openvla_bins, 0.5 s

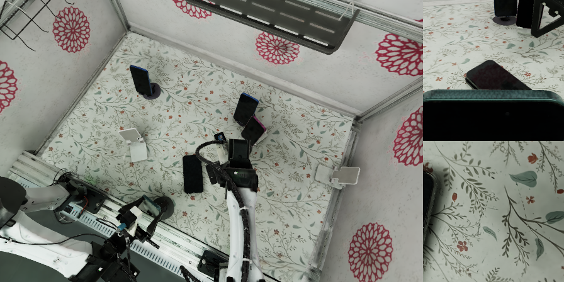R 48 82 750, -13 -5 99, 94 -33 11, 92. L -190 208 682, 57 -63 53, 80 58 -18, 71. Camera 853, 0 -30 -95

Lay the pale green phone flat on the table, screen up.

128 127 128 129 128 128 254 127 102 83 109 142 126 153
